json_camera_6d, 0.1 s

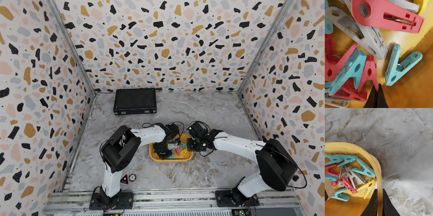R 166 225 888, -19 37 91, 98 11 16, 5. L 1 280 886, 1 71 71, 53 60 -60, 3. Camera 879, 2 -64 -77
{"right": {"position": [0.166, 0.225, 0.888], "rotation": [0.036, -0.922, 0.386, 0.981, 0.107, 0.163], "gripper": 0.005}, "left": {"position": [0.001, 0.280, 0.886], "rotation": [0.850, -0.376, 0.369, 0.527, 0.600, -0.602], "gripper": 0.003}}

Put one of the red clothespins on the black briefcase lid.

{"right": {"position": [0.166, 0.225, 0.888], "rotation": [0.037, -0.921, 0.387, 0.981, 0.107, 0.163], "gripper": 0.000}, "left": {"position": [0.001, 0.255, 0.861], "rotation": [0.850, -0.371, 0.374, 0.527, 0.596, -0.606], "gripper": 0.000}}
